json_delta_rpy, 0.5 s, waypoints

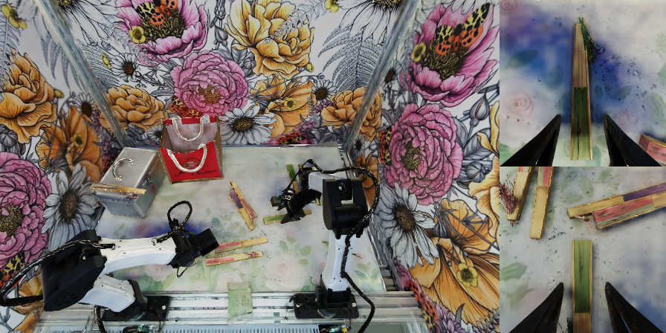R 326 -193 26, -12 59 -80, 98 20 0, 58. L 186 172 29, 44 24 -87, 49 -87 1, 59. Camera -134 -59 878, 65 -1 -76, -1 -100 0

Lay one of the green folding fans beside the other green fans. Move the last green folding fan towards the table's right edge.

{"right": {"position": {"x": -4.0, "y": 0.9, "z": -12.3}, "rotation": {"roll": 0.9, "pitch": 0.8, "yaw": -0.2}, "grip": 0.57}, "left": {"position": {"x": -0.9, "y": 2.2, "z": -14.4}, "rotation": {"roll": 0.7, "pitch": 0.4, "yaw": 0.4}, "grip": 0.57}}
